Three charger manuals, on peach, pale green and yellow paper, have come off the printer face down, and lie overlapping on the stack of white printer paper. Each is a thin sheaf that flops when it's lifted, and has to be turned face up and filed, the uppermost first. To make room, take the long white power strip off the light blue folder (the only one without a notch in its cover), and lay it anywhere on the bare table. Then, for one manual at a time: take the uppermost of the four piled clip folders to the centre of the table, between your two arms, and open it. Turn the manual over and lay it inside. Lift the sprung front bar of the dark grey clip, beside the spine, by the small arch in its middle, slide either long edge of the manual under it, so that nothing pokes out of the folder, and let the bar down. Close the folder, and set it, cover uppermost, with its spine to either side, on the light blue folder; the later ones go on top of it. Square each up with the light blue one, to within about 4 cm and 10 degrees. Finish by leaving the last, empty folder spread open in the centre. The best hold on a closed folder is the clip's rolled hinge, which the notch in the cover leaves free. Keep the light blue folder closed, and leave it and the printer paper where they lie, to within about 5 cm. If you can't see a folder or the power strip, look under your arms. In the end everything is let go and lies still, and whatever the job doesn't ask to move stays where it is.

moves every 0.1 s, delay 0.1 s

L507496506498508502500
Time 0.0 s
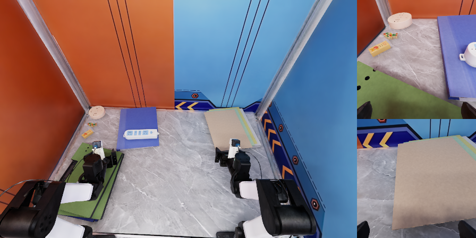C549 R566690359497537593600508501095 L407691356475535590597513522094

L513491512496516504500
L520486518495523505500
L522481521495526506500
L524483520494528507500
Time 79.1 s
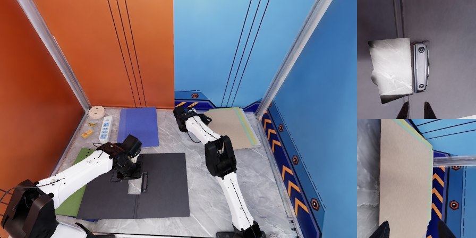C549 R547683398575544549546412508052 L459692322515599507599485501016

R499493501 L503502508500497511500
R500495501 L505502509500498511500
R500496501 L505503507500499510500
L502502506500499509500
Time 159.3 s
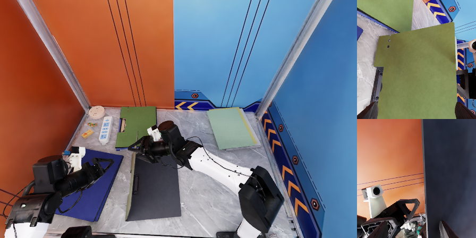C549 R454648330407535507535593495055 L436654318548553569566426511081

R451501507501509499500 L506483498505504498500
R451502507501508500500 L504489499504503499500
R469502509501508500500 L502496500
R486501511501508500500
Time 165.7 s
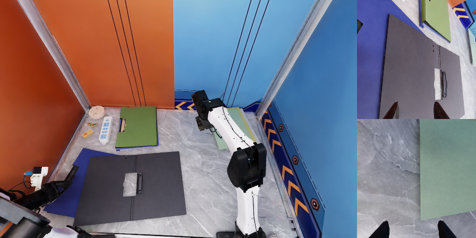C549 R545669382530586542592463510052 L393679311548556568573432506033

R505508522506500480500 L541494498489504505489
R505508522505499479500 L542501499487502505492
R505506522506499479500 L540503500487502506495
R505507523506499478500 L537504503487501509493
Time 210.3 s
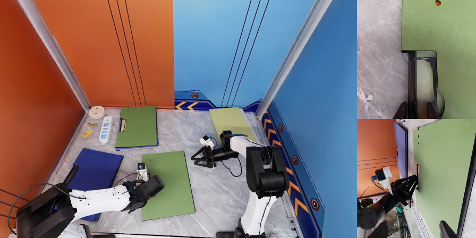C549 R522683338407535491535594502055 L463707320492580559599501512022

L496502501502498501500
L495502501502498501500
L495502500502498501500
L495502500
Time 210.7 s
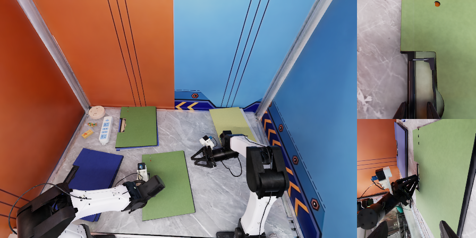C549 R522683338407535491535594501055 L463707320492580560599501513022

L497502500
L497502499
L498502499
L498502499
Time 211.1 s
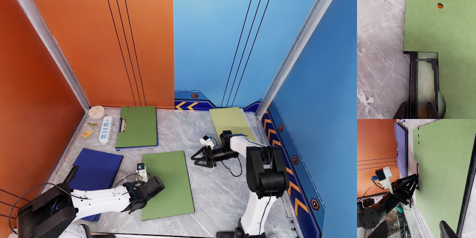C549 R522683338407535491535594502055 L463707321491579561599500514022

L499502498
L499502498
L499502498
L499502498
L499502498
L499502498
L499502498
L499501499
L499501499
hold
L500501499499500500478
L500501499499500500478
L500501499499500500491
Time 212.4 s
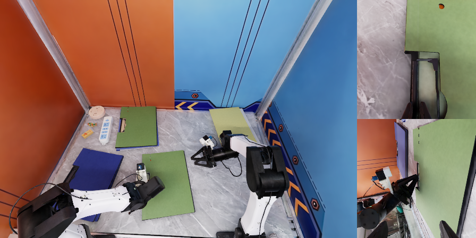C549 R522683339407535491535594502055 L463707321490578562599501515005

L501501499499500500495
L501501498499501500495
L501501499499501500495
L501501499
L501501499
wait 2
L500485499499500499495
L500470499500500498495
L500455500500500497495
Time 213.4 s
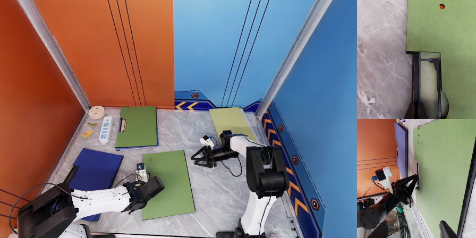C549 R522683339407535491535594502055 L462707320490579560599502514005

L502443502503499496495
L505435507506499494495
L509430512509498492495
L509442514510497491495
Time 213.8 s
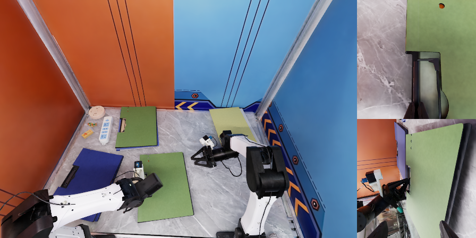C549 R522683339407535491535594502055 L461695317489583555599505512005

L509457514510497492495
L507471513509497493495
L508475513509497493495
L511474516511497492495
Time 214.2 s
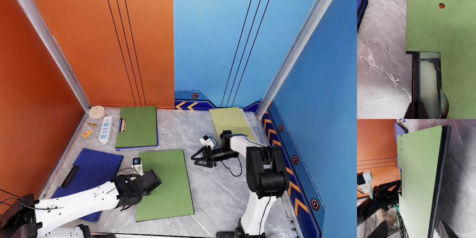C549 R522683339407535491535594502055 L460691316489584554599506512005

L512473517512497491495
L512474517512497491495
L509478515511497492495
L506485511508498495495
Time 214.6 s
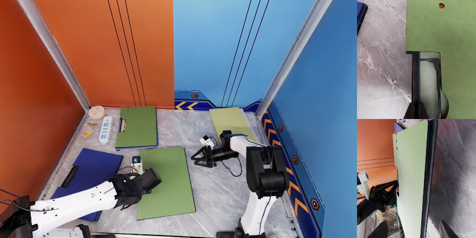C549 R522683339407535491535594502055 L462686318493581559599499513006

L503494507504498498495
L500499503
hold
hold
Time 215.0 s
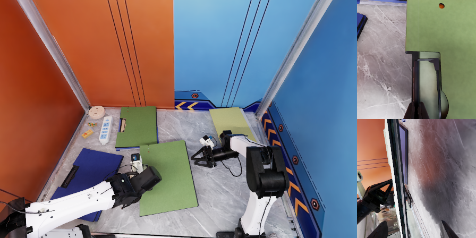C549 R522683339407535491535594502055 L463684320494578562599496515006

L500502500
L500502500
L500502500
L500502500
L500502499
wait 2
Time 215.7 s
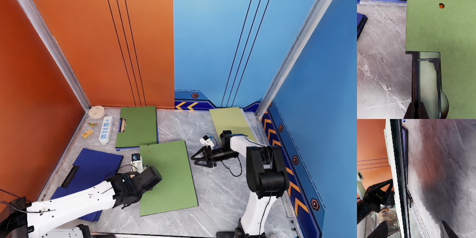C549 R522683339407535491535594502055 L463685320494578562599496515005

hold
L492500512
L484500525
L479500536500502501495
L481500538500505501495
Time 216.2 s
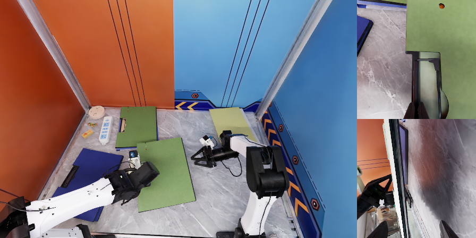C549 R522683339407535491535594502055 L457684327490578562598497520005

L486501537499508500495
L489501537499509499495
L490499539499509499495
L491497540500509498495
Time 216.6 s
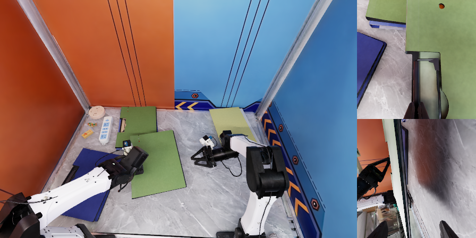C549 R522683339407535491535594502055 L449685339487579560598501520005

L492497541500509498495
L492497541501509498495
L492497541501509498495
L491497541501509497495
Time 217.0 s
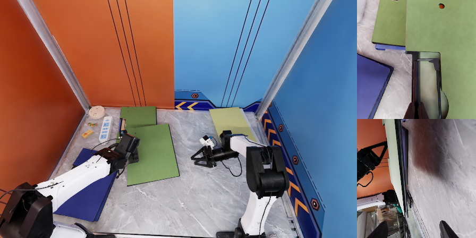C549 R522683339407535491535594502055 L442685352486579560598502519005

L491496542501509497495
L490496543502509497495
L491496542502509497495
L491497542502509497495
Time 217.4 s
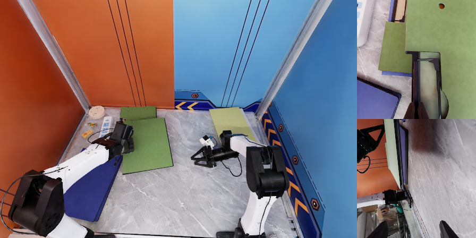C549 R522683339407535491535594502055 L434685365487579559598503518005

L491497542501509497495
L491496543502508497495
L490496542502508497495
L490497540501508497495
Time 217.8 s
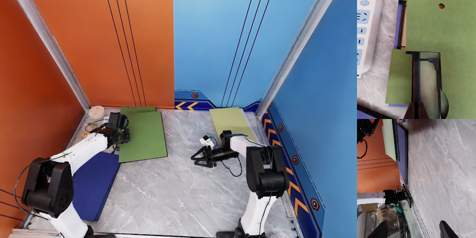C549 R522683339407535491535594502055 L427684378486579560598504517005

L489499539500508497495
L489500538499508497495
L489502536499508498495
L489503534498508498495
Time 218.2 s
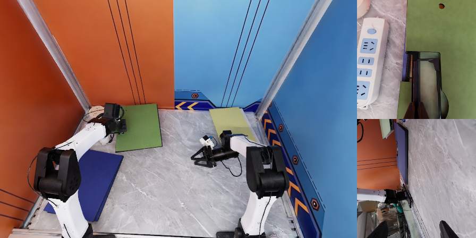C549 R522683339407535491535594502055 L420683393486578562598504517005

L491508532498508498495
L491513532498508498495
L497523523497508499495
L502529514497508499495
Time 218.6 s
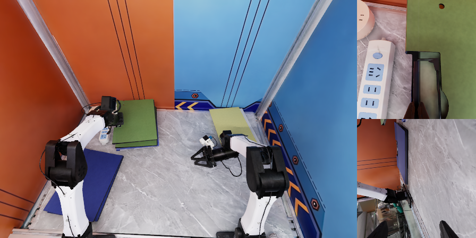C549 R522683339407535491535594502055 L414685404485577562599506516005

L508524505497507498495
L510520504499507498495
L511516505501506498495
L510517505502506499495
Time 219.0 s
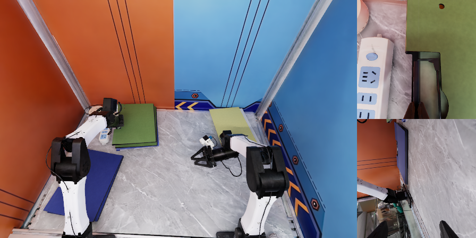C549 R522683339407535491535594502055 L413692405485579559599509514005

L510520504501505499495
L511520502500505498495
L511519501500505498495
L510518501500505498495
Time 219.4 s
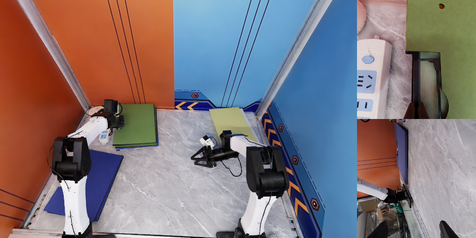C549 R522683339407535491535594502055 L413695405485579559599509513005

L510515501501505498495
L510516501500505498495
L511517500500505497495
L511517500500505497495
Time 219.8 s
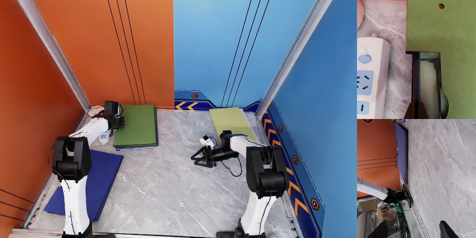C549 R522683339407535491535594502055 L413697406484579560599509513005

L511515499500505497495
L511513500500505497495
L511511500500505497495
L511510500500505497495
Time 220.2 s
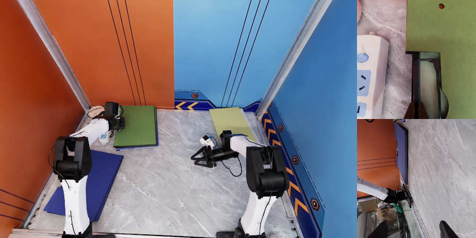C549 R522683339407535491535594502055 L413698406484578560599509513005

L511510500500505497495
L511510499500505497495
L510509499499504498495
L508507499499504498495
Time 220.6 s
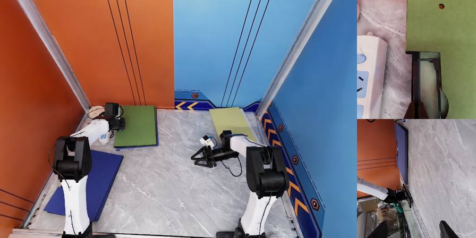C549 R522683339407535491535594502055 L414699406486578561599508512005

L504505499499502499495
L503504498
L501503498
L501503498
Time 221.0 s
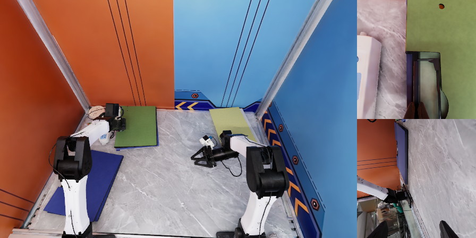C549 R522683339407535491535594502055 L414700406488578561599507510005

L501502498
L501502498
L501502498
L501502498
L501502498
L500502498
L499502498
L499502498
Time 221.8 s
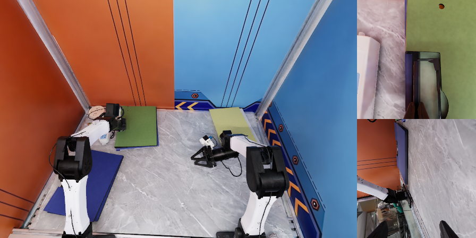C549 R522683339407535491535594502055 L415700406488578561599507510005

L499502498
L499502498
L499502498
L499502498
L499502498
L499502498499500500517
L499502498499500500517
L499502498499500500514
L498502498
L498501498
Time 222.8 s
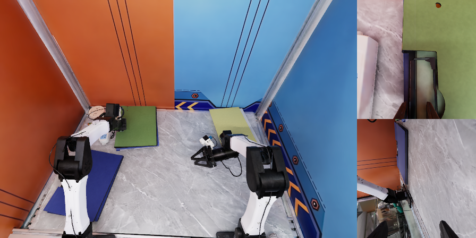C549 R522683339407535491535594502055 L415700406489578561599507510021

L499501498
L501488496
L501474494
L501460492
L501447491
L502435495
L503426499505500500500
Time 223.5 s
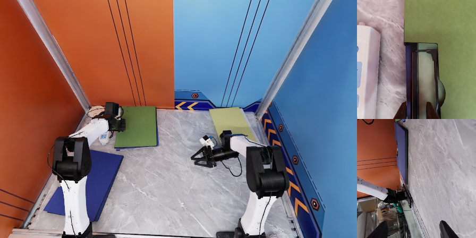C549 R522683339407535491535594502055 L415695402489582556599507509021

L492432483505501500500
L480443465503502500500
L469461445499505500500
L459473438497508500500
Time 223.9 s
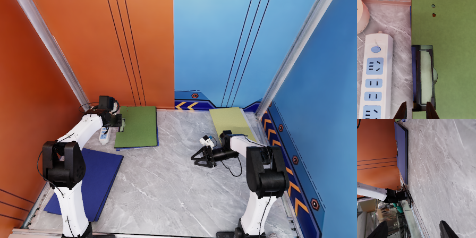C549 R522683339407535491535594502055 L412682393490582557600506508021

L455483437495510500500
L458488437495513500500
L464490438495515499500
L466489438495516499500
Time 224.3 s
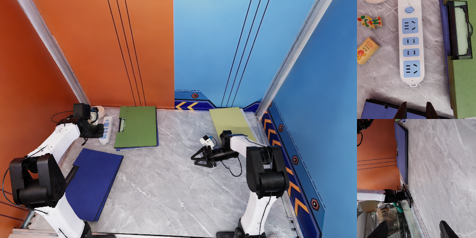C549 R522683339407535491535594502055 L395681372494587549600506502021

L467489438495517499500
L467490437495517499500
L469495436495517499500
L471499437495517499500
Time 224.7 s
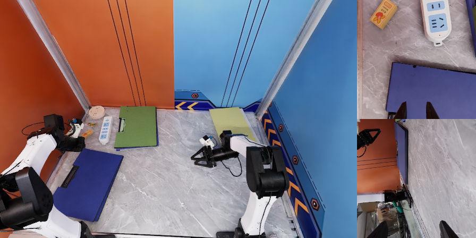C549 R522683339407535491535594502055 L380681352499591542600504493021

L476510443496516499500
L479518449498514499500
L483528456500512500500
L483533463503510501500
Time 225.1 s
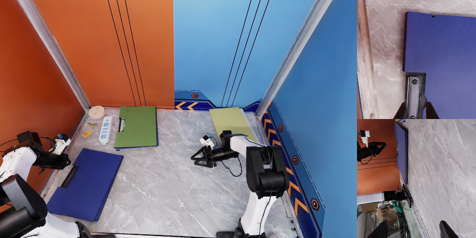C549 R522683339407535491535594502055 L370690333505594533599499486021

L487518482506508503500
L491501499508507504500
L493489511509506505500
L496488511507505503500
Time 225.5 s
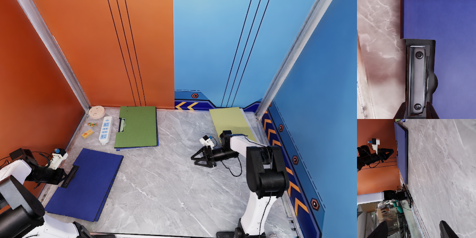C549 R522683339407535491535594502055 L367697326506594533598500482021

L498489508506503502500
L499489507505503502500
L499489507505502502500
L499491505504501502500
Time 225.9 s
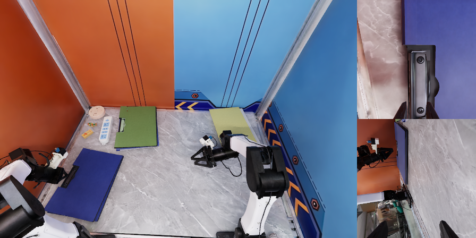C549 R522683339407535491535594502055 L367696327506593536598501480021

L498493503
L498497502
hold
hold
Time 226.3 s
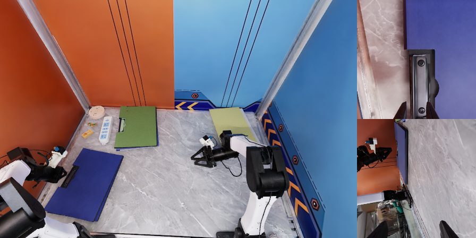C549 R522683339407535491535594502055 L367694328506592538598503479021

hold
L498508502500499502500
L498515504500498504500
L498520503500497505500
L500524500498497504500
L499522498498497503500
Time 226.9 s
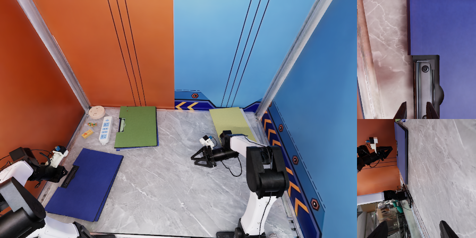C549 R522683339407535491535594502055 L367697330502591541598507479021

L497520498498497503500
L499521496497497501500
L501521495496498500500
L502522494496498499500
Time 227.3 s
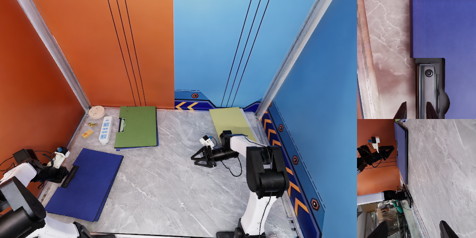C549 R522683339407535491535594502055 L366699331499590543598510480021

L502523493496498499500
L503520493495498499500
L503517493495498499500
L502514493496498499500
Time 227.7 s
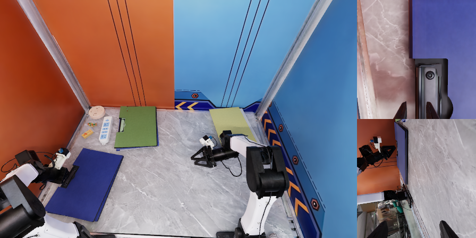C549 R522683339407535491535594502055 L366701331499590543598510480021

L503514493496498499500
L503514493495498499500
L504514492495498498500
L503512493496499498500
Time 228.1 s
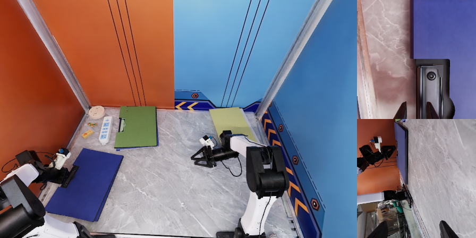C549 R522683339407535491535594502055 L366703330499591542598510481021

L502508495497499499500
L501504497
hold
hold
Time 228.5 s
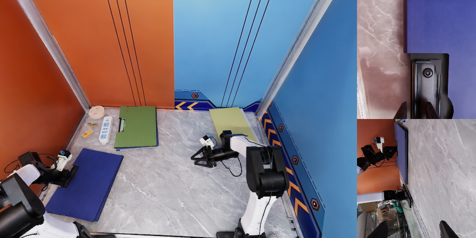C549 R522683339407535491535594502055 L366705329500592539598508482021

hold
L500500500500500500492
L500500500500500500492
L500500500500500500487
L499500499500500500490
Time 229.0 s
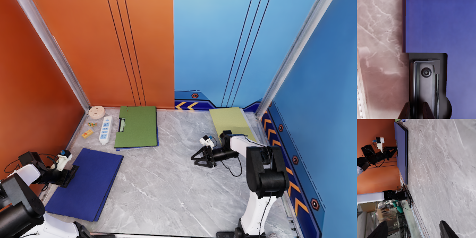C549 R522683339407535491535594502055 L366705329499592539598509482008

L500500499500500500492
L501500500500500499495
L501500499500500499495
L501500499500500499495
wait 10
R492509500 L502485501500500498495
R484518499 L501470501499500497495
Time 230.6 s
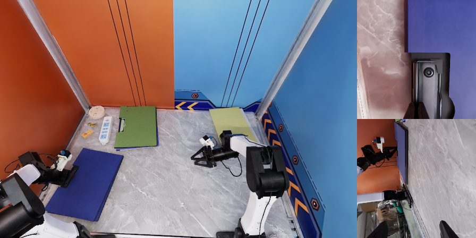C549 R522683339407535491535594502055 L366705329499592539598509482006

R478526499 L500456503500500496495
R472529499 L499445505501501497495
R480520504 L499439507503501497495
R489511507 L502439505503501496495
